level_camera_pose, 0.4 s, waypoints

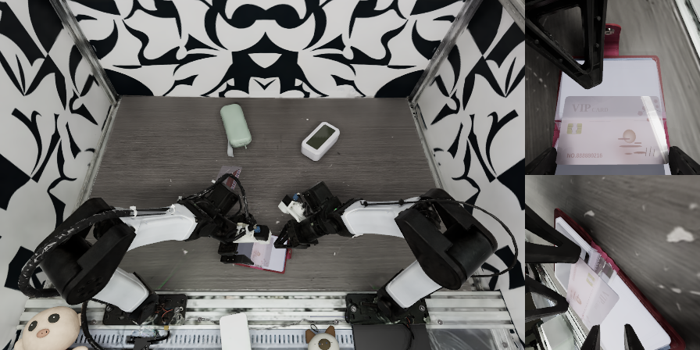R 57 812 259, -72 67 -17, 64 74 21, 18. L -21 810 251, 64 76 -13, -19 -1 -98, 84. Camera 839, 1 86 51, 100 -1 0
R514703315428567483564574521018 L495702313564576487481499402084

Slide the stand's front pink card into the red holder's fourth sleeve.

R519709314436575485573566517018 L498704313562578489484499401080
